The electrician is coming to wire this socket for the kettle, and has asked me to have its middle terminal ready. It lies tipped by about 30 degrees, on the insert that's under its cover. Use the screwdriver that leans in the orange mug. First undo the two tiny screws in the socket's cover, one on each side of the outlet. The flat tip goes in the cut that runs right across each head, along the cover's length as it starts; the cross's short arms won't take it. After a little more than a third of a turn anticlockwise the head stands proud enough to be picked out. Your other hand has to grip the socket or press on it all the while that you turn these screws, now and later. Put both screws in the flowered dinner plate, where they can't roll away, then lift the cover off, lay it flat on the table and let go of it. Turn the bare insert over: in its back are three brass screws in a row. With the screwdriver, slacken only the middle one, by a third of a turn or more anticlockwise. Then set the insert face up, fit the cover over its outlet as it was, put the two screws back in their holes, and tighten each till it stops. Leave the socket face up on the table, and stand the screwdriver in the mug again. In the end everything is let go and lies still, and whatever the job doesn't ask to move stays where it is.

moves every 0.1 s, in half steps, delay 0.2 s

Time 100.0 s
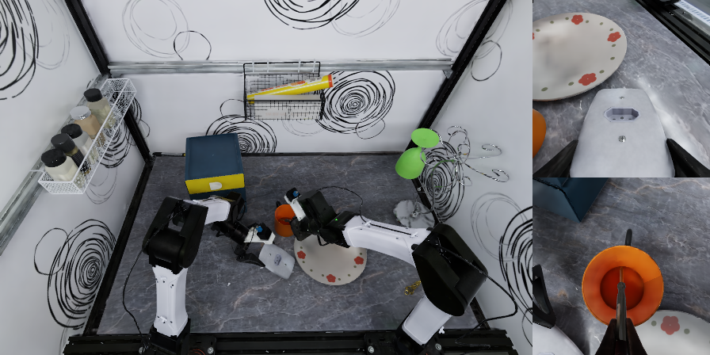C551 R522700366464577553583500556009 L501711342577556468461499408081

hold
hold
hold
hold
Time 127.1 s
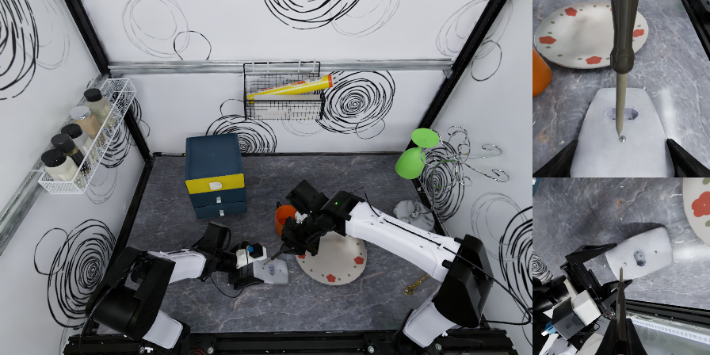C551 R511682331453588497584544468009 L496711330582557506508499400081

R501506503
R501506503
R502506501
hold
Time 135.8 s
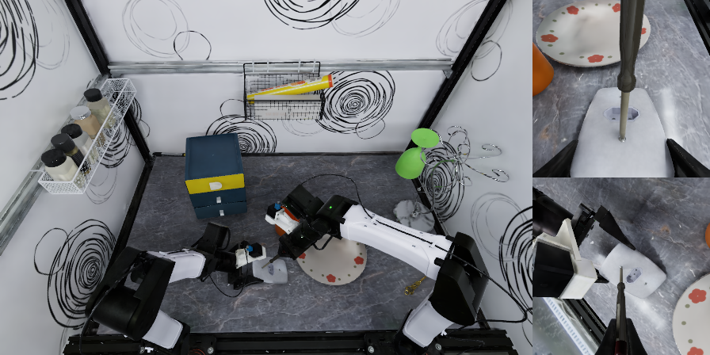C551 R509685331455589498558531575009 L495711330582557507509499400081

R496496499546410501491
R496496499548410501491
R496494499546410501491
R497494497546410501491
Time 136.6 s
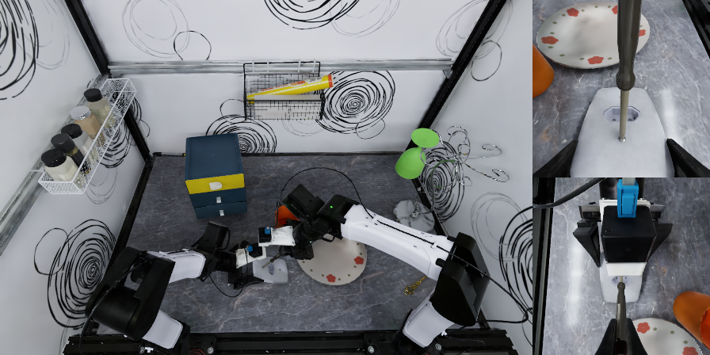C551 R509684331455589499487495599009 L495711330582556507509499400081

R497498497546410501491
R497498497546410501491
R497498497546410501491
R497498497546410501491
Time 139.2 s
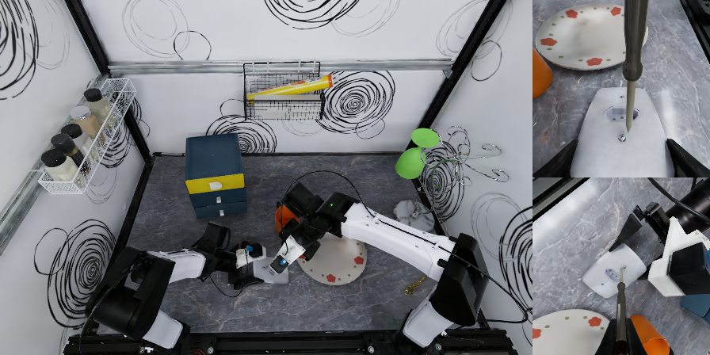C551 R511683329458591498431470566009 L496710330583556506508499400081

R528486505444618504491
R531488502442624504491
R532488500439626505491
R529490501439628505491
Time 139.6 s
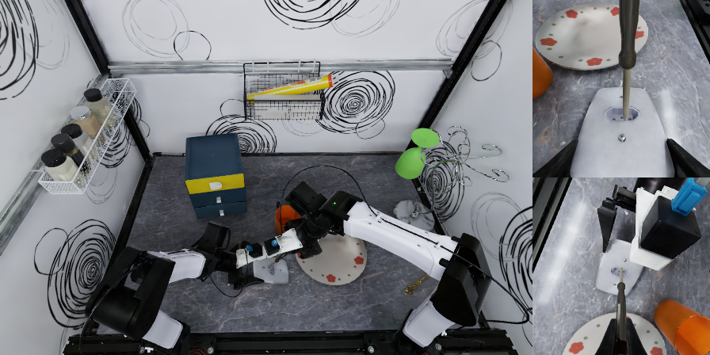C551 R514683330459591498475492597009 L496710330583556506508499400081

R528490503439628505492
R524494504440628503491
R524494504440628503491
R524498504442630504491
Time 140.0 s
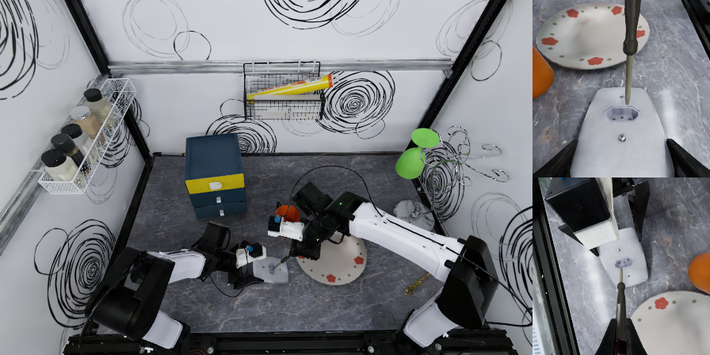C551 R517685331459591496536520591009 L495711330582556507509500400081

R524498504442630504491
R521496505444630504491
R518496510446630505491
R519496513447630506491
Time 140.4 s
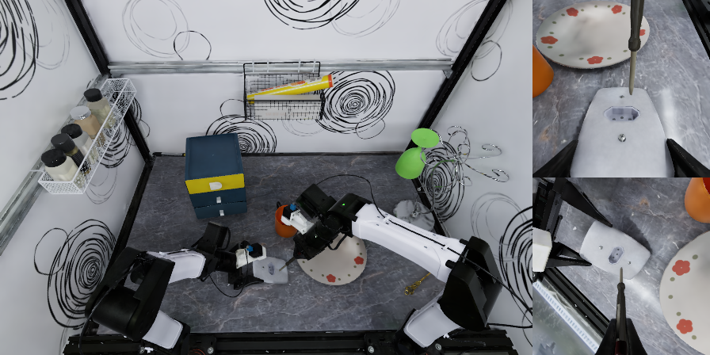C551 R521687330460592494577537552009 L495711330582557507509499400081

R519496513447630506491
R513492513464594507491
R506486513483558507491
R502484513496530507491
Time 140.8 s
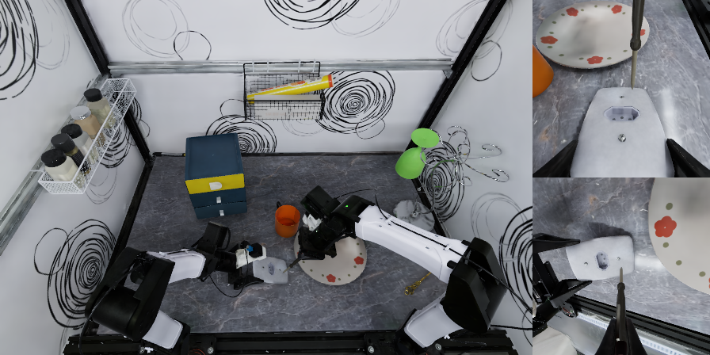C551 R524690330460591493590538481009 L495711330582557507509499400081

R502484513504516508491
R503484511506510508491
R503484511508506509491
R503486509506504506491
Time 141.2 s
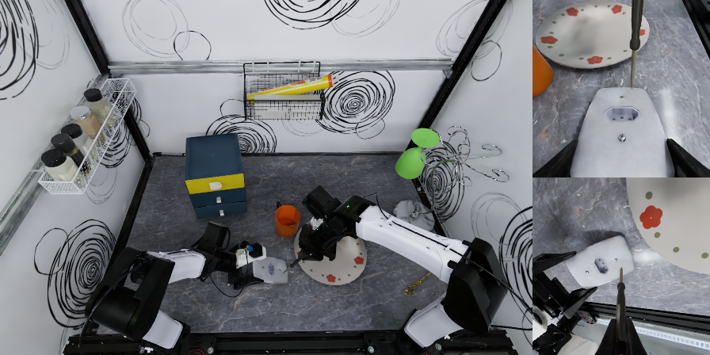C551 R524689330459591494587537469009 L495711330582557507509499400081

R501492509505502504491
R499498504
hold
hold
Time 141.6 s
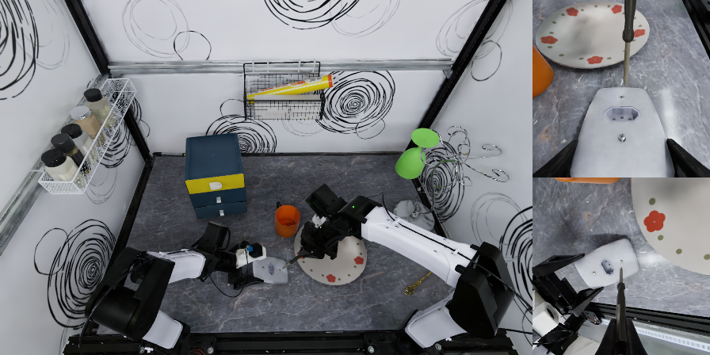C551 R524687332456590498585541468009 L495711330582557507509499400081

hold
R500504500
R499508502501498498491
R497510501503496499491
R497510501
R496512501
R496512501
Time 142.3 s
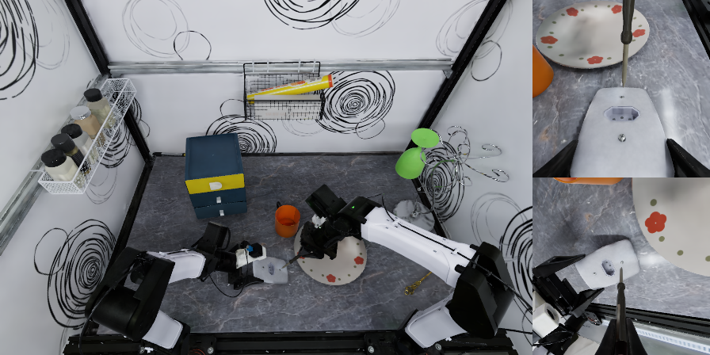C551 R524688332456590498585541468009 L495711330582557507509499400081

R494514500
R496514501
R496512501
R496512501
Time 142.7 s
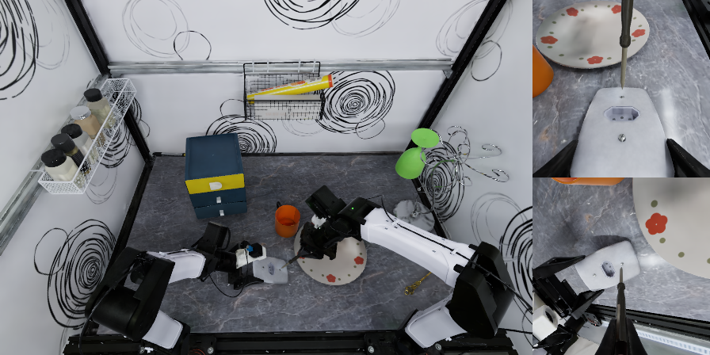C551 R524689332455589498585542468009 L495711330582557507509499400081

R496510499
R498512499
R499512497
R498510499
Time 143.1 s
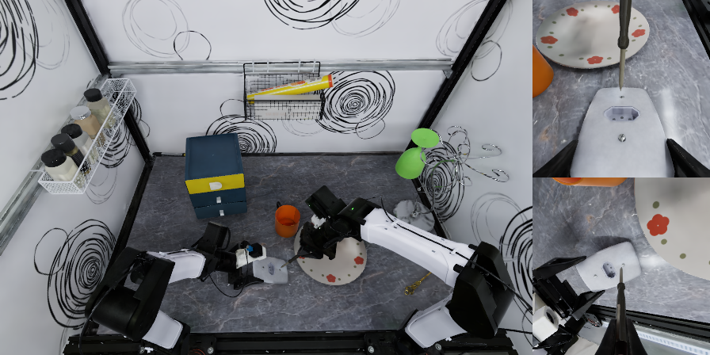C551 R524689332455589499585543469009 L495711330582557507509499400081

R500508500
hold
hold
hold
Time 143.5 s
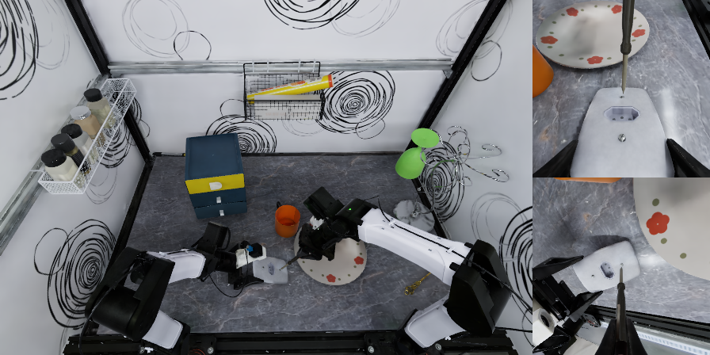C551 R523690332456590498585541469009 L495711330582557507509499400081

hold
R500502500
R501504503
R499506502
R497508501
R497508501
R498508499
R498508499
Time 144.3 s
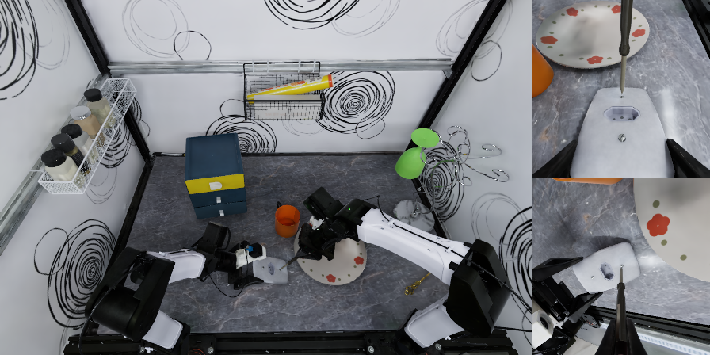C551 R523691332456590498586541469009 L495711330582557507509499400081

R498508499
R498506499
R498504499
R499504497
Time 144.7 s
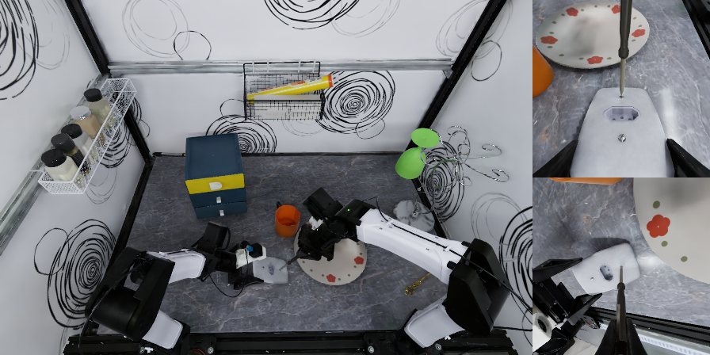C551 R523691332456590498586541469009 L495711330582557507509499400081

R499504497
hold
hold
hold
